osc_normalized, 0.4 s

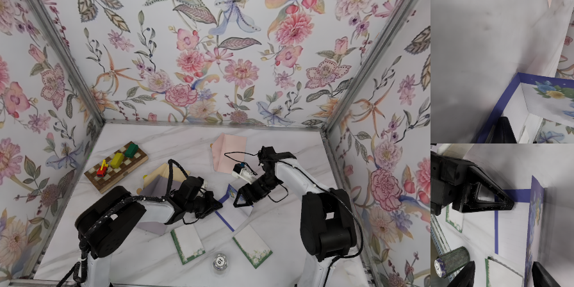R 312 -123 80, -21 59 -78, 57 -57 -59, 60. L 323 -46 11, 26 -76 -59, 16 -57 80, 0. Camera -41 -37 861, 62 2 -78, 5 -100 1

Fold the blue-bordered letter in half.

[-0.085, 0.089, -0.032, 0.008, -0.002, 0.004, -0.28, 0.007, -0.003, 0.173, -0.013, -0.008, -0.005, 1.00]
